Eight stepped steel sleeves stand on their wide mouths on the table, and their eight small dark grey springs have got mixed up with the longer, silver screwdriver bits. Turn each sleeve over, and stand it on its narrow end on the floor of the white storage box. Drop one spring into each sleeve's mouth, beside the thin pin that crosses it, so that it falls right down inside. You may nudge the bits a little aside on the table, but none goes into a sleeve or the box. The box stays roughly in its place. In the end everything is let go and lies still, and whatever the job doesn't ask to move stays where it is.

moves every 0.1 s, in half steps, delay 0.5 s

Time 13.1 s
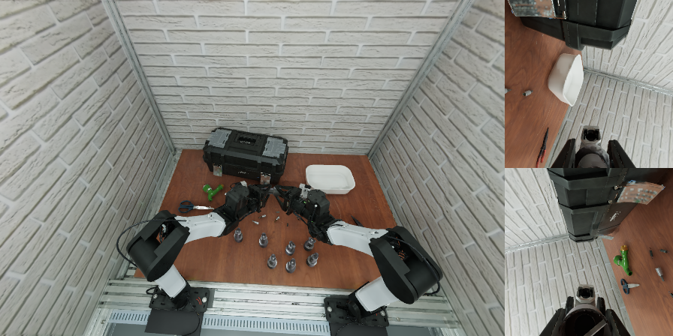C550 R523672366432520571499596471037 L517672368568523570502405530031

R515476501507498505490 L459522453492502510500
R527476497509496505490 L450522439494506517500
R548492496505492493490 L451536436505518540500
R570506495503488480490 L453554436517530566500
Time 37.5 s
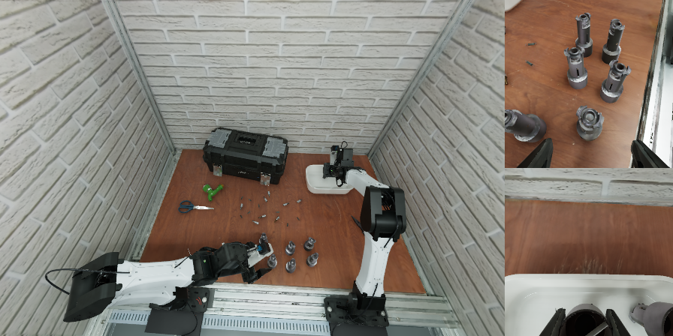C550 R595699415502573569600500497037 L513693303578557527533499406062

hold
hold
R498500499499500502514 L506496502
R498498499499500502514 L511496504502500494500
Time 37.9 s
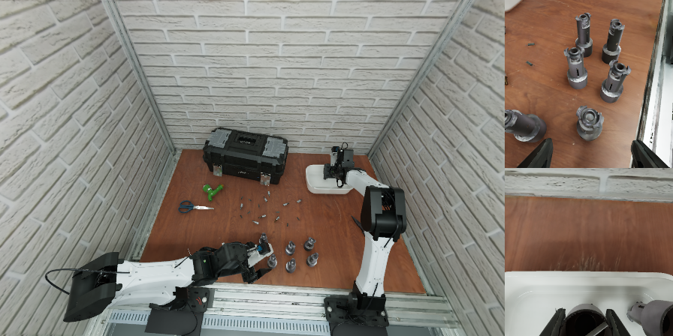C550 R596700415503573569600500496037 L513693303578557527533499406062

R500500500500500500513 L536498513505500487500
R498508493 L560502524509498480500
R499506485491500501500 L569524527508498484500
R499498480489500502500 L571532528507498486500
R499482480487500502500 L554528522505498491486
R499462480489500502500 L539522516504498495486
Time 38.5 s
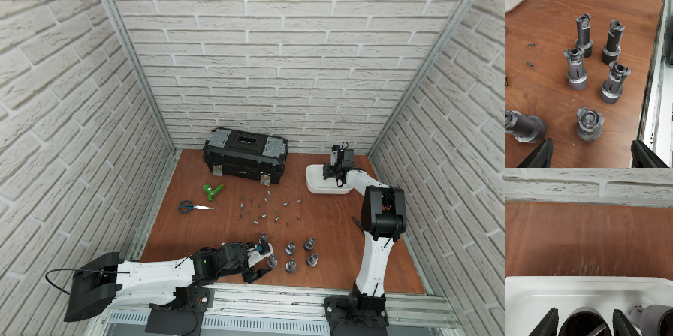C550 R596699416503570571600499496049 L514693304579555527533499406062

R497436478489500502500 L527496514505498493460
R496420469486500503500 L521486512503498492460
R476386453485504518531 L517484511505498493466
R458360440486508533531 L519484507502500494477
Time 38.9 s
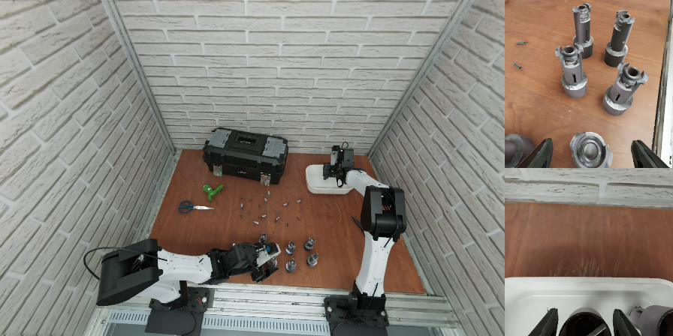C550 R596699416503572569600500496049 L521704306578557527533499406057

R434366434492510550517 L519484507503500492477
R417386430497510561500 L521482507503500492477
R407436422495510568500 L515486505503500497490
R398476419490508569500 L510488502502500501490
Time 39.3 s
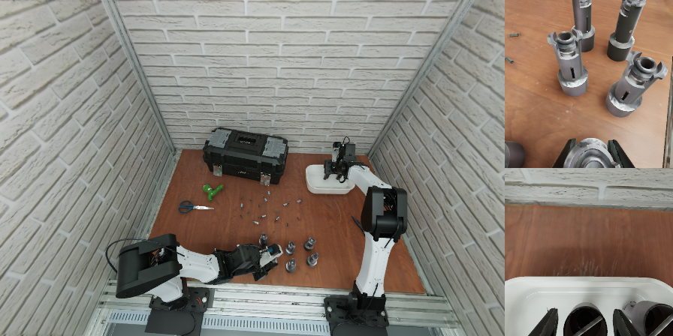C550 R596690415502574567600500496063 L522706307577557527534499406024

R394502415485506571500 L502462507491494501490
R397500420488508570500 L493436512480486501490
R402486424491508571500 L497380544459462479490
R404474425496510571500 L511330576442440454490
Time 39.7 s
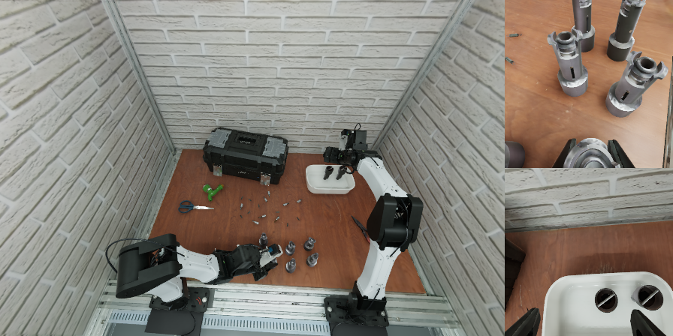C550 R589667409490569571597523492080 L522706307577557527534499406024

R405468428498510570500 L522306610435422432490
R405470428498510570500 L524306621435416421490
R404472429496508571500 L517346623433416414490
R408472431496508571500 L513376624434420412490
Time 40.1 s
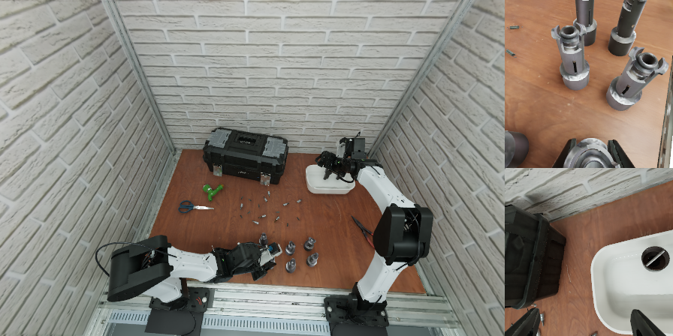C550 R575670397471568567585551485080 L519703308573563526538493408024

R410470431496510571500 L512400626436424405490
R412470430498510571500 L517404631443428399490
R414466431498510571500 L516402633449430393490
R420464433500512572500 L512394638455432388490
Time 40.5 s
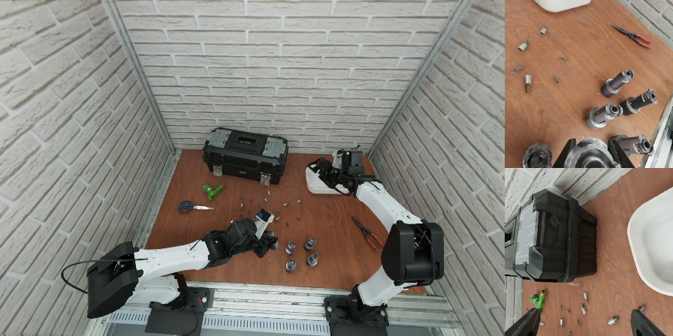C550 R563668385455557568564574480080 L520680326576551541564454438024

R422462434500512572500 L509394641458430387490
R426462435500514572500 L505398644457426389490
R441476445499512557500 L507404624472440407490
R456490452496508541500 L507410600484452426490
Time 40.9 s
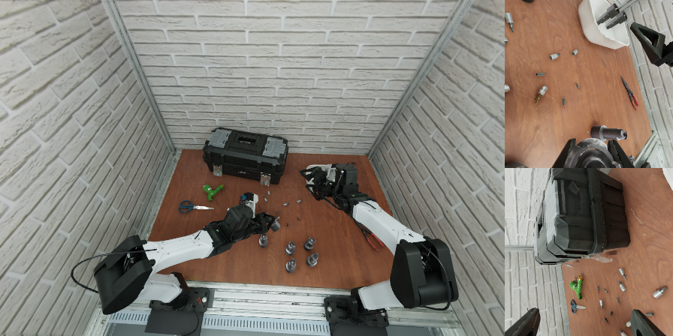C550 R550668374442543569536590475080 L517681342571546554560421488024

R477498468496506522500 L507414568501472449490
R489506477497502509500 L511416546512484466490
R497504486 L513418534518490474490
R500506489 L514420531519492477490
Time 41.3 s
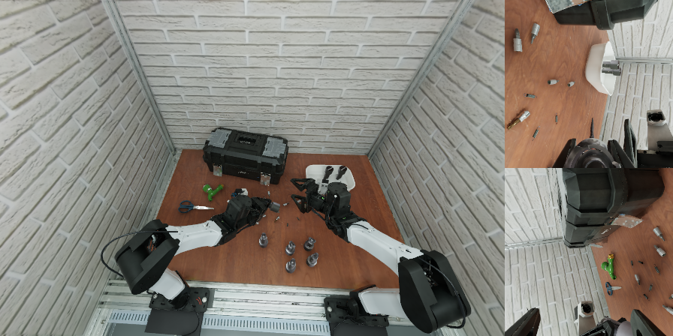C550 R536667362433525570507596472080 L516681360564538567524408530024

R500508489 L514420531520494480490
R498508489 L514420531520494480490
R498508489 L514420531520494480490
R498510487 L512426526518494479490
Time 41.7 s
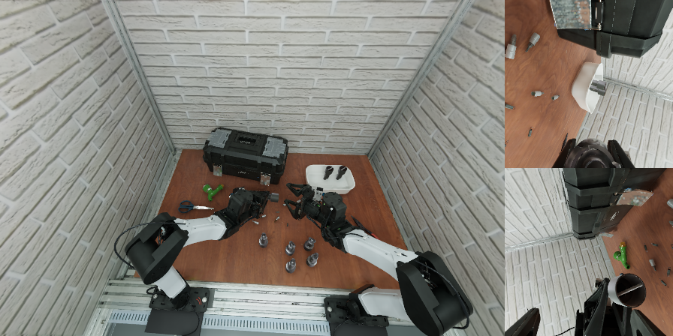C550 R533667359432521570499596471080 L515681365561536571511408538024

R500508489 L508444518514496484490
R500504494 L503468510510498491490
L501486504504498495490
L499494502
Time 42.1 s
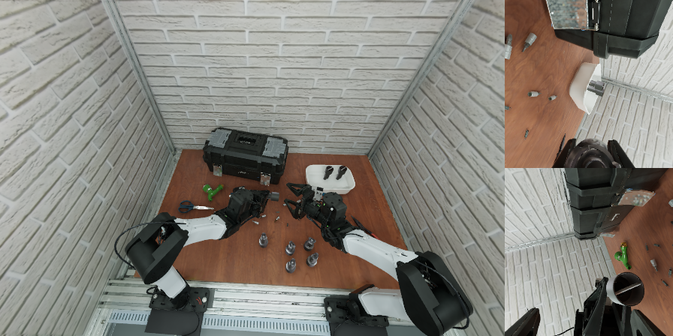C550 R533667358432520571498596471080 L517676367561532573507407535024

hold
hold
hold
R499500504
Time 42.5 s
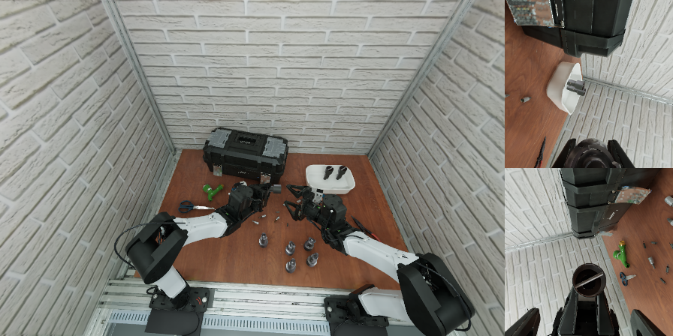C550 R533668358432521571498595470080 L517671369561525575502405530024

R495500507
R479502529502502501500
R461502550504504501500
R447508566502502501482
R444502573504502501482
R458494557506502502490
R471494539506500502500
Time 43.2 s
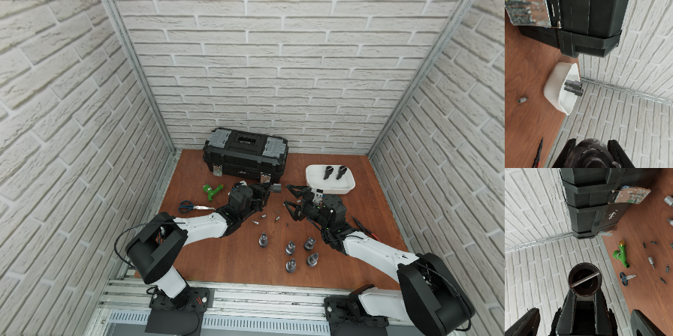C550 R532668358432521571498595470080 L517670369561524575501405530024

R486492522504500501460
R491494518504500501460
R492494516502500501460
R493500512500500500464
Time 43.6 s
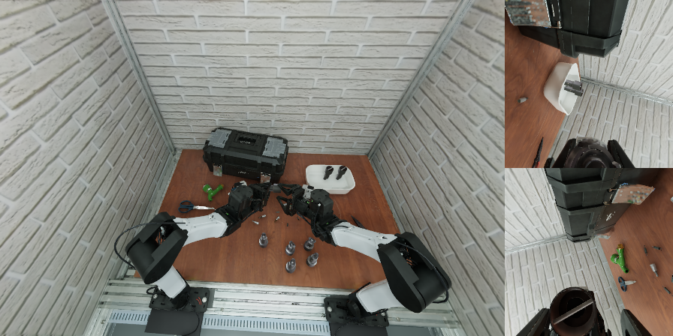C550 R524672366432523570499595468063 L517670369561524575501405530024

R493500512500500500464
R493500512500500500464
R494500511 L503498499502502501540
R497500508 L503498497502502501540
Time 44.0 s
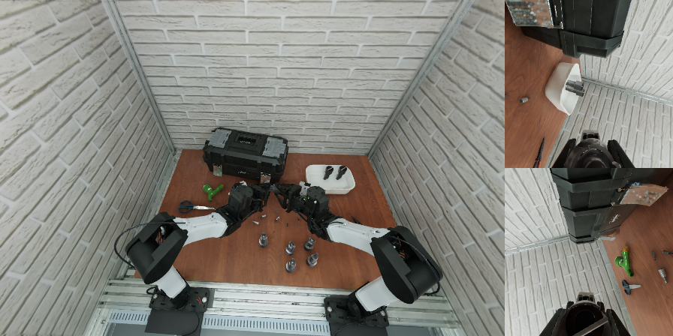C550 R523671367432521571499595470037 L517671369561525575501405531024

R500498506 L503500497502502501540
R499482504 L500516494496502505519
R499480504505500504490 L488516481494502506514
R499478502507498505490 L474520467491500507505
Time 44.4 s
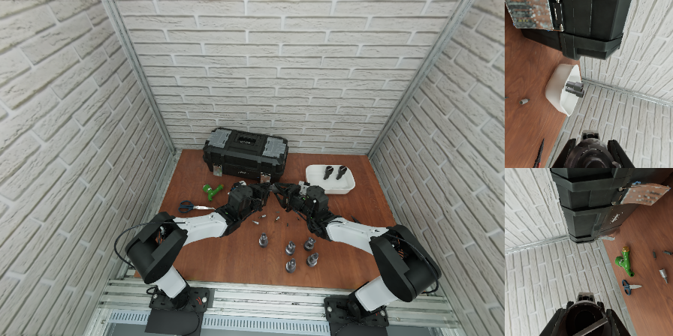C550 R522671368432522570499595470037 L516671370560525576501405530030

R511474500509496505490 L459518447493502512500
R525476496508494507490 L450518431496506516500
R543492494505492493490 L463526425512520536500
R559508496503490480490 L478542426526532558500
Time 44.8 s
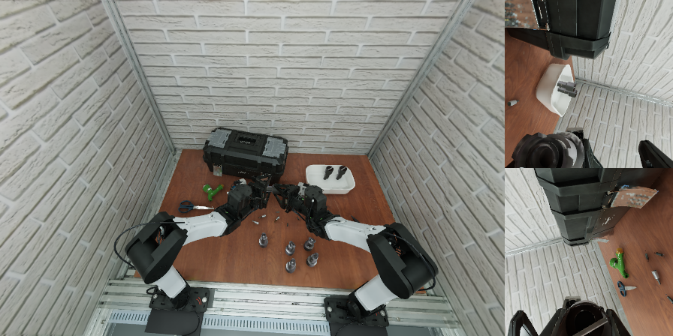C550 R523674368433525570501594466037 L517667370561520577498404527080

R574522507503482450490 L489570424532542577482
R582526519506472425490 L491588418536548589482
R590504545513468411490 L489590413536550594490
R595488560517466404490 L487586412538552595500
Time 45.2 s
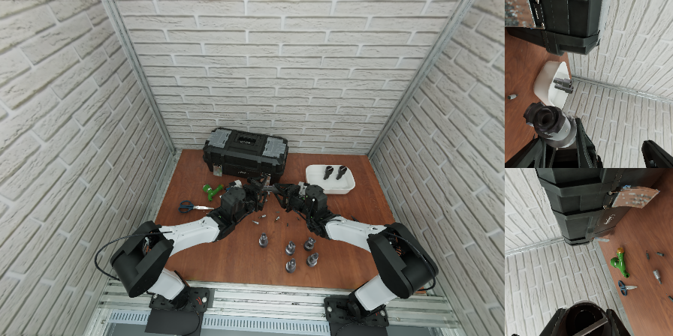C550 R525674369433525570500594466037 L511660363562515577498402521080

R598498565514466401490 L485586412538552595500
R602520564507468398490 L483592411538552596500
R607532562503472397490 L481598410538552596500
R611530563503474397490 L480598414538552595500
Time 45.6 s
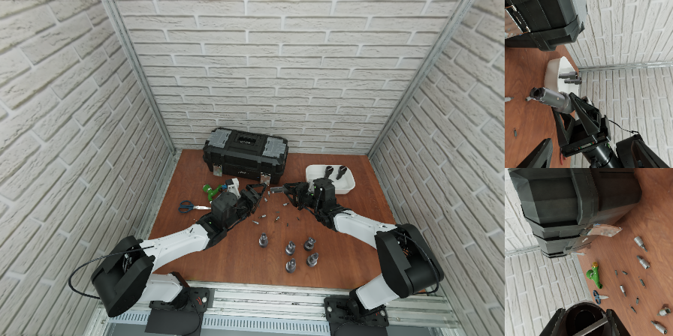C550 R539678375440545567528590466037 L509660354569518570529404495062

R614516567506476396490 L482608421542548590500
R616502574506476394490 L484616426548548585500
R613500583511478398490 L483646428550546586500
R612504589514480401490 L478668432551542589500
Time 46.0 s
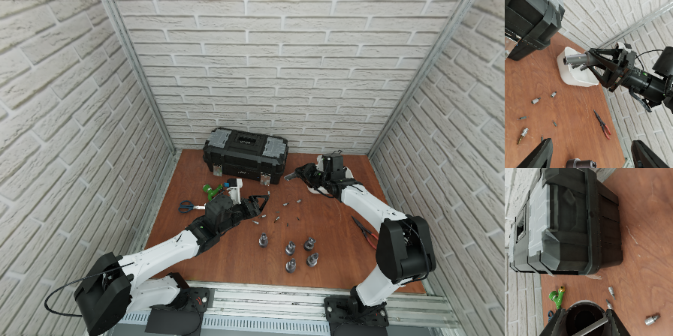C550 R553673391458562566569569479037 L508660344575526561556426463062

R586534574516488427490 L474666436541536581500
R561556562515494452490 L473646444534532570500
R533576537511496476490 L476610460516520550500
R515588523510498491490 L479588471502510535500
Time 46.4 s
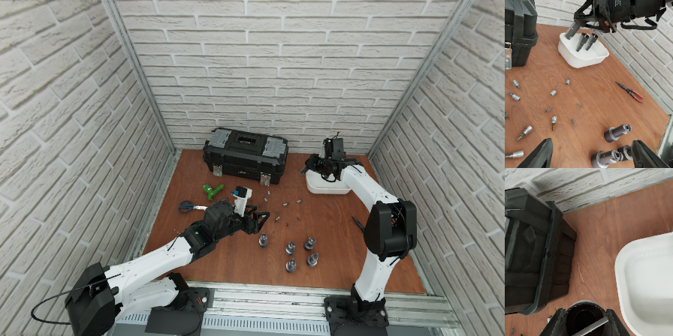C550 R568673406485572567595529490037 L509667334577536553564462433062

R512584509504498495490 L480568480496504524500
R511572504503500497490 L479564482493502521500
R510548508505500498490 L476564483491502520500
R510534508509500499490 L476562483489500519500
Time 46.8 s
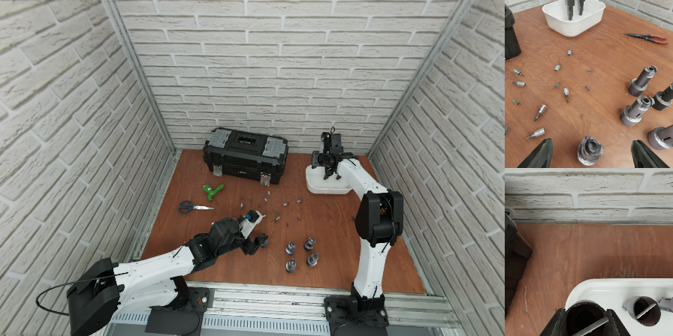C550 R577681416501571571600502496037 L508684325573548548557495418062

R511528506507500498490 L476564483488500521500
R511532500503500497490 L477564481489500519500
R511526498 L478556484489500519500
R511518498 L483540488493502514500
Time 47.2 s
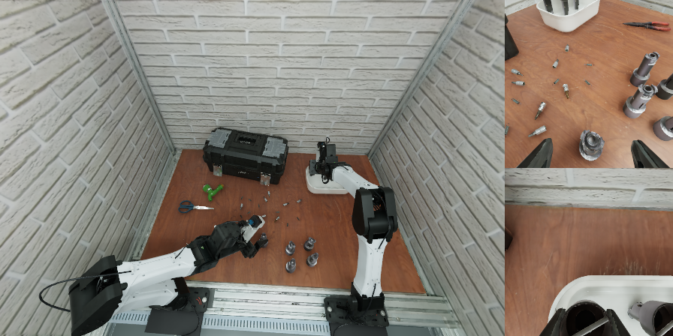C550 R577695415501573568600501497037 L508685325573548548556499417062

R511510498 L491518495495500509500
R511506500 L496508499
R511508500 L498504499
R511508500
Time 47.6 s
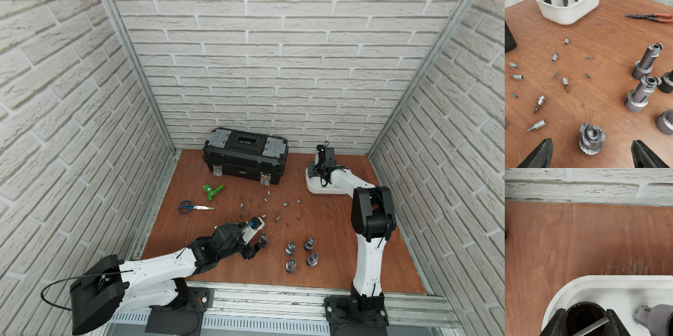C550 R577699416501572569600501497037 L506690323571553547556499417062

R511508498 L502496501
R511504500 L502496501
R506500500 L502496501
L502496501
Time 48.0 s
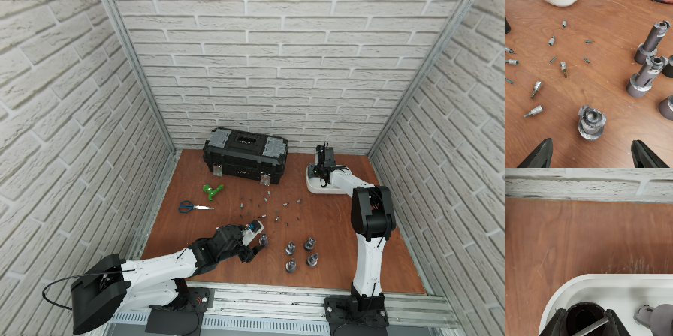C550 R577699416501572570600501497037 L505693323568557545555499417062

L502496501
L502496501
L502496501
L502496501
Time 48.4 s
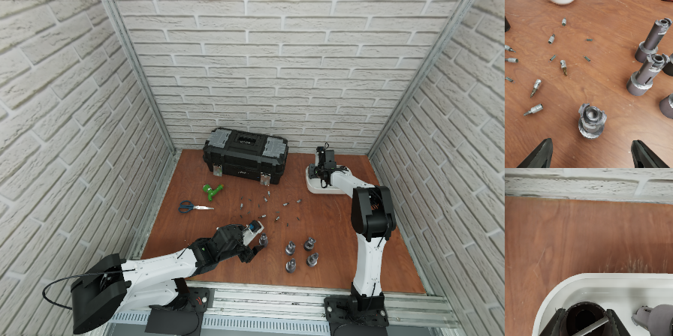C550 R578700416502571570600500497037 L505693323568558545556499417062

R498500499497500501514 L507494505503500497500
R499500497497500501514 L511492506505500493500
R498500499499500502513 L533496520509500488500
R499506496 L551502535513500481500
R500502489492500499500 L562524541510500484500
R500496483489500500500 L564530542510500484500
R500478483489500500500 L548524532506500489486
